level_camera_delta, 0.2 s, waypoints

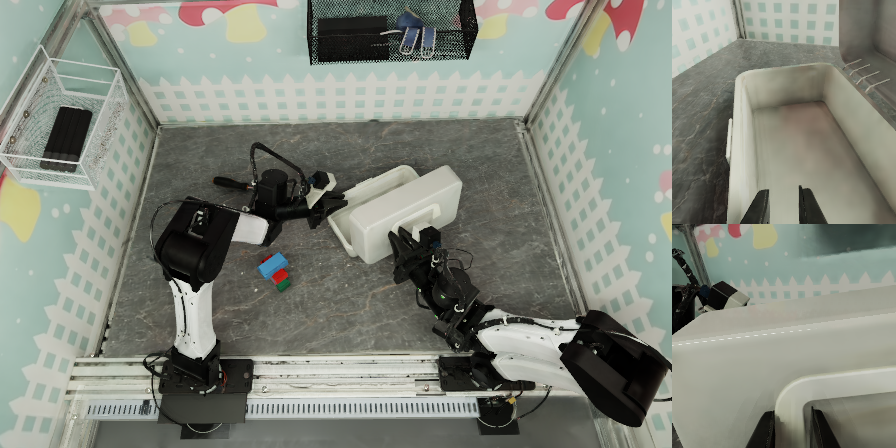R 116 771 418, -47 1 88, 88 14 46, 19. L -5 851 561, 92 24 31, 31 3 -95, 16. Camera 948, -2 86 50, 100 2 0

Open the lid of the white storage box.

R518503509500512498481 L497517493494500503499
